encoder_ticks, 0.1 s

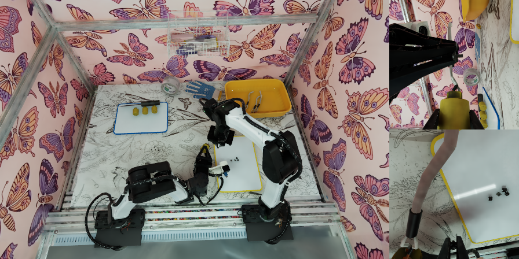R joints 32 103 85 -72 -2 52, 273 -122 123, -4 3 -100, -33 -94 -1, 6. L joints -76 122 45 77 -67 97, 253 -56 119, 99 -15 -1, 1 13 -99, 31. Camera -150 -9 974, 51 -1 -86, -4 -100 -1
2414,3216,3010,1225,2027,2638,6,1179,3440,2557,2924,1289,3153,31

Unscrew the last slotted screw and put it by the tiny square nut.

2369,3168,2899,1306,2040,2658,0,1178,3445,2561,2922,1287,3153,0
